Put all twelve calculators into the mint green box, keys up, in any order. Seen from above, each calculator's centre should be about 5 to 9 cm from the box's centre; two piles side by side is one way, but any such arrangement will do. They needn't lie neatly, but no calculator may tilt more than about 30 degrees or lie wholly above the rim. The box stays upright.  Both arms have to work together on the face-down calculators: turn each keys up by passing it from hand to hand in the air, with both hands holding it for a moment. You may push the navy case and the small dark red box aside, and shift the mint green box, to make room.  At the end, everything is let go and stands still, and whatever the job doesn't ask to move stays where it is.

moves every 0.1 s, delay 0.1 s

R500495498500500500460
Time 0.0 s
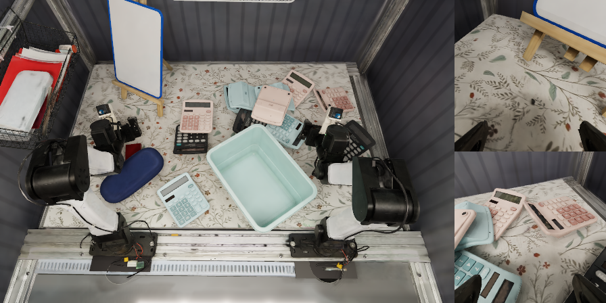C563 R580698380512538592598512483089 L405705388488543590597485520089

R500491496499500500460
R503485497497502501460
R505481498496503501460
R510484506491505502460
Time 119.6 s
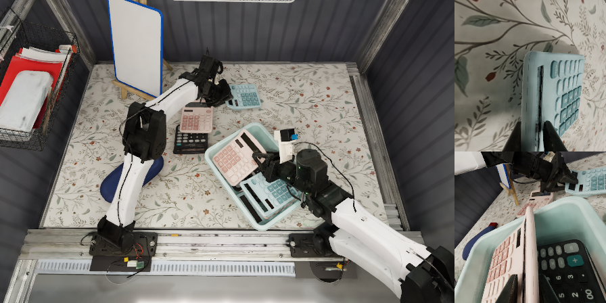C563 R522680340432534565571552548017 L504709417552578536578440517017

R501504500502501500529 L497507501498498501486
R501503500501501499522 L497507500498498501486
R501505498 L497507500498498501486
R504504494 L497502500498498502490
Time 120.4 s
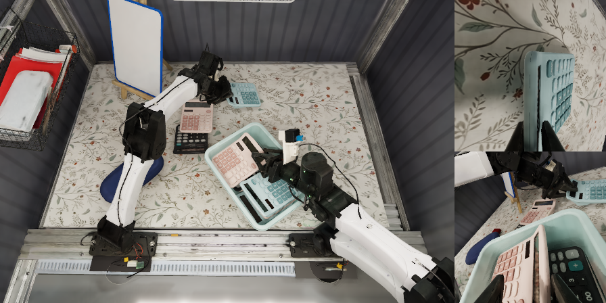C563 R525673338432525569570551551044 L503705417551579535579441518015

R518510479492498495500 L500456503505499497490
R510509484488497494500 L500443504509499496490
R506503488486496494500 L501429505513499494490
R497494499483495494500 L496415503515496494490
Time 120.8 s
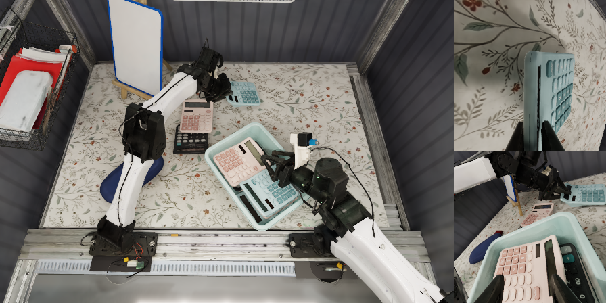C563 R529669335432525569570551550044 L503702416550579534579442518015

R490492506480495494500 L491405502516494494490
R476494520474494493505 L478412492512488496490
R468494529470493493505 L467427483508483499490
R461495540469494493500 L452441468504477501490
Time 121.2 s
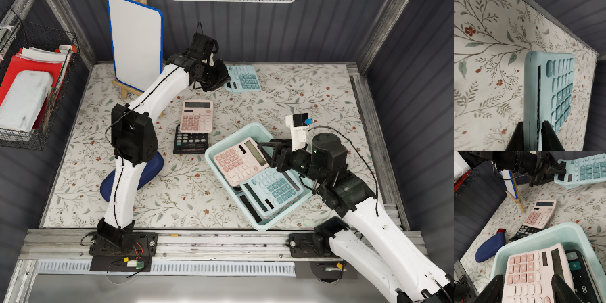C563 R525661342432538563571555545047 L500681415551574545577438516015

R458497543468494493500 L443446461503472502490
R464508546469493492500 L441447453502470502490
R471513549470493493500 L442444450503469501490
R482532548469492495500 L450448442501472501490
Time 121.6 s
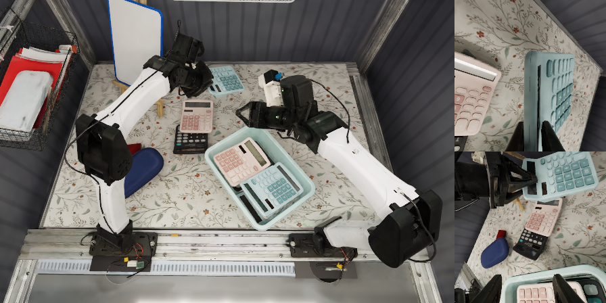C563 R510656364432555548572560534048 L484670400535578552574443535015

R490546546467491497500 L456456433497475502490
R490564531462490503500 L469465425492481502490
R483571517458488509500 L478473418488485503490
R474575497455489514500 L487480413485490504490
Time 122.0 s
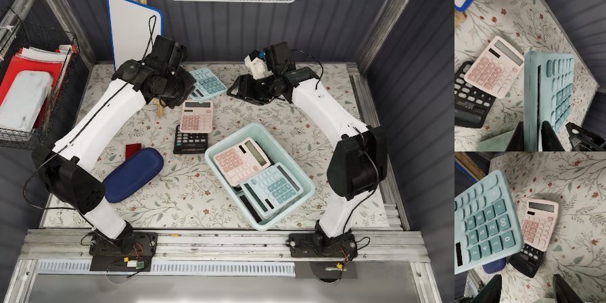C563 R505669386430565528571567521048 L472655380523580555567446551015

R467572487455490517500 L493484410483493505490
R467559480461493515500 L507487419487496504490
R470546480468496513500 L517489428492498503490
R476526482478497509500 L535497447502500500490
